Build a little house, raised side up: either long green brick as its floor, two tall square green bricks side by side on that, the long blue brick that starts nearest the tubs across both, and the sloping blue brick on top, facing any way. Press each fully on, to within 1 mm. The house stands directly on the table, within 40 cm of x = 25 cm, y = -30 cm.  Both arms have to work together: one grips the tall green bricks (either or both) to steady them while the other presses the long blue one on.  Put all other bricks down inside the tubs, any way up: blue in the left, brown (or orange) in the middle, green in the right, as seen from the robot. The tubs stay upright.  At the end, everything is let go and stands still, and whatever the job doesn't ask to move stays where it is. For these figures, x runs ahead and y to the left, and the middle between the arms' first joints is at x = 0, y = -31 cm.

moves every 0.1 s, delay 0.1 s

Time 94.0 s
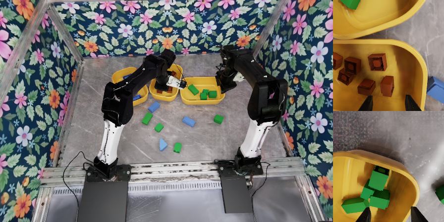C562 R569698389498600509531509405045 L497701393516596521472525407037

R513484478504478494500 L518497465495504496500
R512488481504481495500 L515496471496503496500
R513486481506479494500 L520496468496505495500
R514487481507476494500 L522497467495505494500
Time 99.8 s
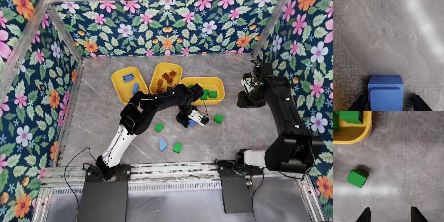C562 R587686359499597526600500504045 L527723352521597485446499416055

L501499503
L500499502
L500499502
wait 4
R500500500500500500511 L499500501500500500460
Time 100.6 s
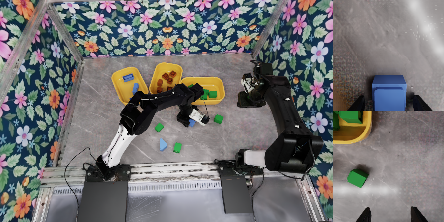C562 R587686359499597526600500504045 L527723353522597486446500416055

R500500500500500500511 L499500501500500500460
R500500500500500500506 L499500501500500500463
L499500500500499500470
L499500500500499500470
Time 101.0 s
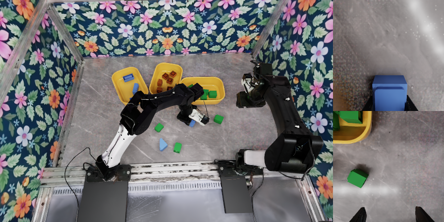C562 R587686359499597526600500504056 L527723353522597486446500416031

L499500500500499500470
R490503499501492500500 L498486500501499498490
R480506498501485500500 L498472500503498496490
R470509497501480500500 L494459503504495495490
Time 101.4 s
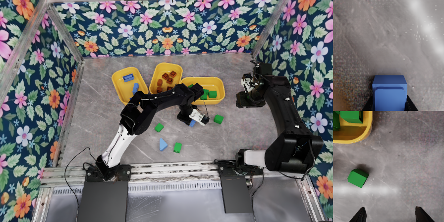C562 R586687358499597525600500506056 L527723353522597487446501416031

R466508498502479500500 L490446506505492494490
R467506500504481501500 L488443508505490494490
R467505501504482501500 L476453514504488496490
R466506500504483501500 L466466519503486497490
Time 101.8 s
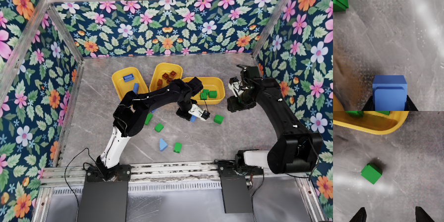C562 R577690357495597523597500524056 L527712355528596492449508414031

R464506500504483501500 L460475522502485498490
R474504501504488501500 L470481516502489499490
R476504502504488501500 L473483518503490497490
R475506502504488501500 L471486519504490496490
